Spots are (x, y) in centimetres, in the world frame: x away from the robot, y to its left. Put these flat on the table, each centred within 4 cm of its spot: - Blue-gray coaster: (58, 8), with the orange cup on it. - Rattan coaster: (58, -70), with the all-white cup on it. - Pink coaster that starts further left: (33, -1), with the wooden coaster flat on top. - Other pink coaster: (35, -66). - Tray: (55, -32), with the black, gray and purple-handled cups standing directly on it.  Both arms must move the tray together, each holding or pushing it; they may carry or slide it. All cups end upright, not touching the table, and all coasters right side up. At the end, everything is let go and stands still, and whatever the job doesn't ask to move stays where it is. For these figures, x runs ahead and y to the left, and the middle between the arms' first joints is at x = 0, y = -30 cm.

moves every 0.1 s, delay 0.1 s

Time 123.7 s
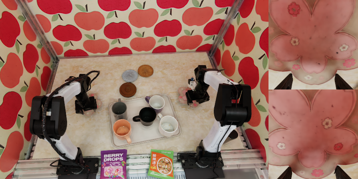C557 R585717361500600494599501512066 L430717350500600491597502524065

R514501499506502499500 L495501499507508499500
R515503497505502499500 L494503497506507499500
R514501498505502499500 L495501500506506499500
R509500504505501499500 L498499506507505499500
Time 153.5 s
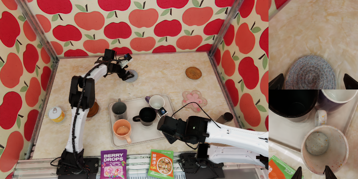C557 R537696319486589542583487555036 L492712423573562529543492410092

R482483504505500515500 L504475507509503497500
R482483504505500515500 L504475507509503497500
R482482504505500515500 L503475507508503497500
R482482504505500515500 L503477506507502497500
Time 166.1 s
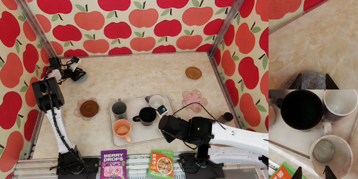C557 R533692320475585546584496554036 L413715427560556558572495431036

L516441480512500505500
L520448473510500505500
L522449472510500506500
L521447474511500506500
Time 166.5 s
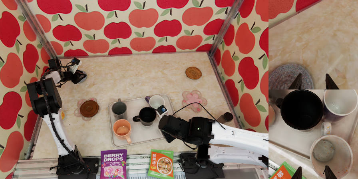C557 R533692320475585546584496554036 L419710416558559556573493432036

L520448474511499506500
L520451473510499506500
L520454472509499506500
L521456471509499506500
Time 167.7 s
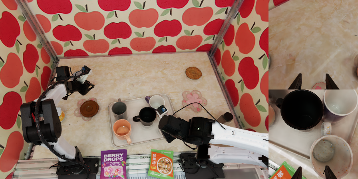C557 R533692320475585546584496554036 L436698386547570554578495438036

L516470476506499503500
L515470476506499502500
L516472473505498503500
L519472465503498503500
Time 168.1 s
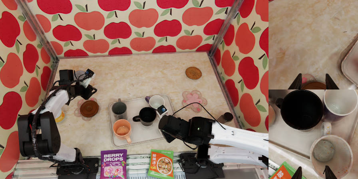C557 R533692320475585546584496554036 L442695377544573552580495440036

L516472475505499502500
L514473475505498501500
L514477471503497501500
L518477463502497502500
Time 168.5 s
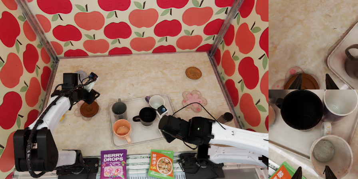C557 R533692320475585546584496554036 L448691365541576550581495441036

L515475473504498501500
L513477473504497501500
L513480471503496501500
L517479464502496501500
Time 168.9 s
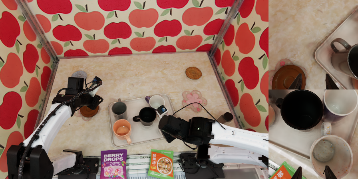C557 R533692320475585546584496554036 L453689357538579548582495443036

L513478473504497500500
L510482473503496500500
L510487470501495500500
L515487462500496501500
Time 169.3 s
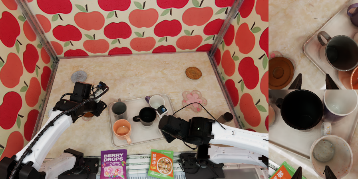C557 R533692320475585546584496554036 L459687347535582545583496444036

L511486469501496500500
L509489472501495500500
L508490475502494499500
L510489475503495499500
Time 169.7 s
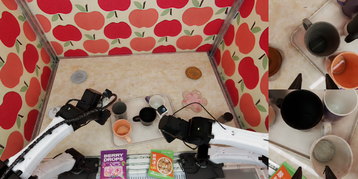C557 R533692320475585546584496554036 L465688335531586540583495445036

L509488479503495498500
L504488488504494497500
L502492496505495496500
L502494501505496496500
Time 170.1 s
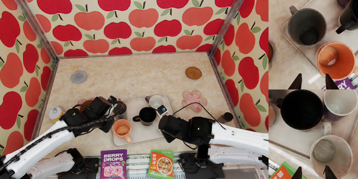C557 R533692320475585546584496554036 L468689328527588538585497447036

L503497502505498496500
L505497503506499496500
L506497503506500495500
L508496504506501494500
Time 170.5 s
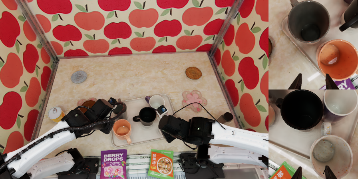C557 R533692320475585546584496554036 L467692327524590537586498449036

L508495505506501494500
L509494505507501494500
L509491505507501494500
L508489505507501494500
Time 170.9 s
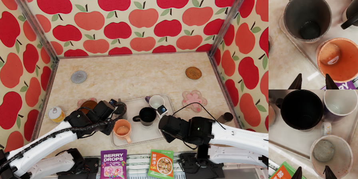C557 R533692320475585546584496554036 L467694326524590536586498450036

L507487506507501493500
L507487506507501493500
L507487506507502493500
L507487506507502493500
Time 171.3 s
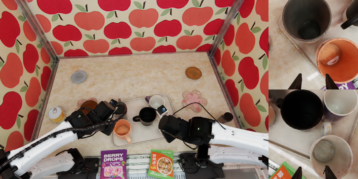C557 R533692320475585546584496554036 L467694327524590537587498450036

L507487505507502494500
L507487505507502494500
L506487505507502494500
L506487505507502494500
L506487505507502494500
L506487505507502494500
L506487505507502494500
L506487505507502494500
L505488505506502494500
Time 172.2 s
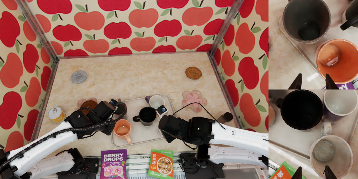C557 R533692320475585546584496554036 L468693327525589538586497450036

L504491504505501496500
L503496502503501498500
L502499501
hold
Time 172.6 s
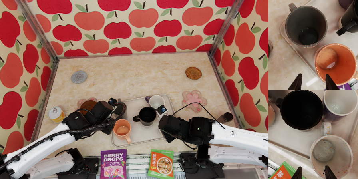C557 R533692320475585546584496554036 L469692328528587541586496449036

L501498501
L501498501
L501498501
L501498501
L501498501
hold
R500508500 L502507500
R499516500 L503515500501502500500
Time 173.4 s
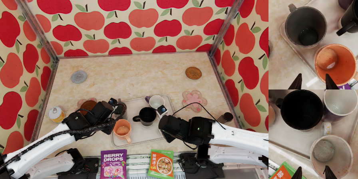C557 R532692320475585546584496554036 L469692328529586542586496449036

R498525500500499500500 L504522499
R499530499 L505523500500503500500
R496529503 L508522505
R494525507 L510520508
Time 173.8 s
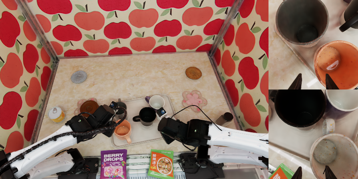C557 R532699320475586546584495555036 L469700327528587541585497448036

R493522508 L510518509
R495515506 L509510507
R496513505 L507508506
R497512504 L507507505
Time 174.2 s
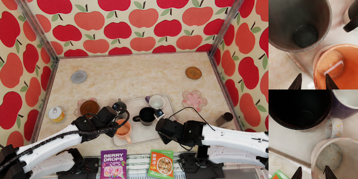C557 R530704321474585546583496555036 L471704330529586542585498447036

R499514504 L505510504
R500515503 L504511503
R500514503 L504510503
R501509502 L503505501
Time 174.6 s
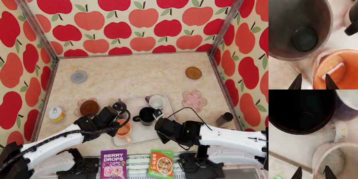C557 R529707323474585546583496555036 L472706331529586542585497447036

R502503501 L502501500
R503502500
R503503500
R503503500
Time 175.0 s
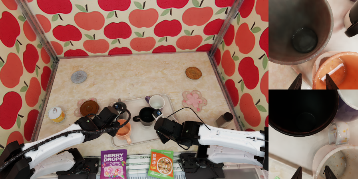C557 R529707323473585546583496555036 L473707331529586542585497447036

R503502500
R503502500
R503502500
R503503500
R503502500
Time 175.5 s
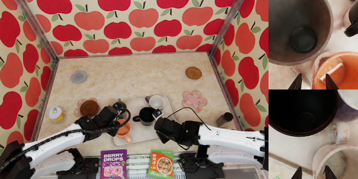C557 R529707323474585546583496555036 L473707331530586541584496446036

R502502500
R502502499
R502502499
R502502499
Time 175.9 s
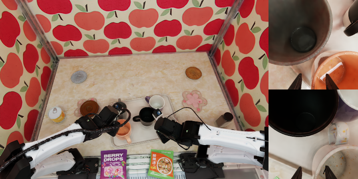C557 R529707323474585546583496555036 L473707331530587540584496446036

R502503499
R502502499
R502502499
R502502499
R502502499
R502502499
R502502499
R502502499
R502502500
R502502500
R502502499
R502502500
R502502500
R502502500
R502501500
R502501500500499499464 L500500500501500500464
R502501500500499499464 L500500500501500500464
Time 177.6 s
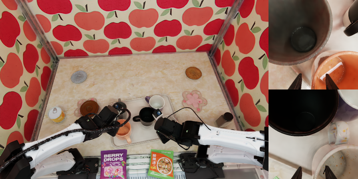C557 R529707323474585546583496556012 L473707331530586541584496446012

R501502499499499500485 L499501500500500500486
R502502499499500499490 L500501499499500499492
R502502499499500499490 L500501498499500499492
R502502499499500499490 L500501498499500499492
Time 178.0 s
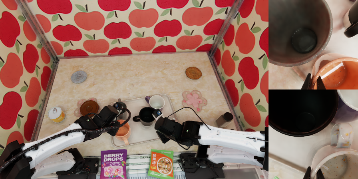C557 R529707323473585546583496556010 L473706331530586541584497446009

R502502499 L500501498
R501502499 L500501498
R497492503501500502490 L504490502502500497492
R492481506503501505490 L508479506505499494492
R487471510506501508490 L512467510507499492492
R483461513508502510490 L518456514510499489492
R485449514508502510490 L513446513510498489492
R488441514508503509490 L504443509508497490492
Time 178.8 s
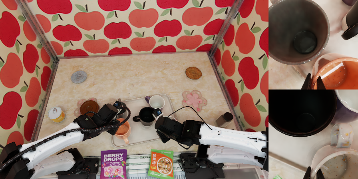C557 R528701324471584546583498556010 L474698333532583545584496447009

R501444517507503508490 L486452501506495493492
R514453519507504505490 L472464495504494495492
R523462519506503503490 L465475492502493498492
R524470523506501501490 L462484492501494499492
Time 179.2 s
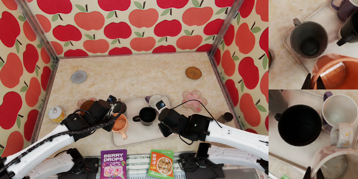C557 R532692328471582549586499551010 L466689332532581550588495452009

R522474528507500502490 L462488493501495499492
R521476533508499502490 L461489495503496498492
R511476527508496503490 L474492495503499498492
R507477530509495503490 L477496502502500499492
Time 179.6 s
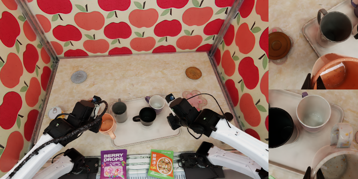C557 R544691335477584549589498546010 L450685330524580554593498462009

R505476535510495503490 L477500509501501499492
R508475543511497503490 L471500516501499499492
R503473542512497504490 L480498515503502499492
R501469545513496504490 L488497520503505498492
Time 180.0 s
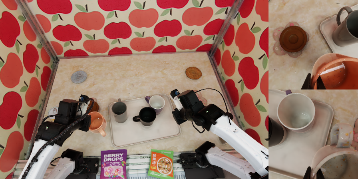C557 R550693342479586547589497545010 L437687333516582554596500472009

R501467550514496505490 L491495528504505497492
R505467556515497504490 L486492537505502497492
R502469548515497503490 L491486535508502497492
R502469548515497503490 L494479541512502497492
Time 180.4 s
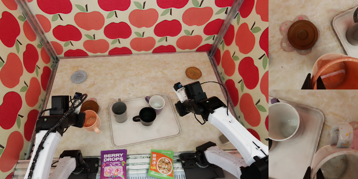C557 R554693351480586547590497543010 L430691338514587547597498476009

R504468552515498503490 L493477546513500497492
R508468559515499503490 L489478553512497496492
R505469551515499502490 L492480545511498497492
R504468551515498502490 L493480546512497497492
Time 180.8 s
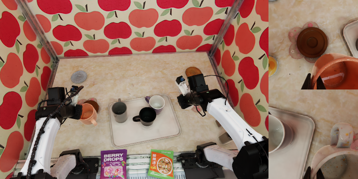C557 R558692360481586547591498541010 L425691348511586549598498480009

R506468552515499502490 L493479548511497497492
R510468559515500502490 L489479554511494497492
R508470551515500501490 L491480546511495497492
R507469551515500501490 L490479546511493497492
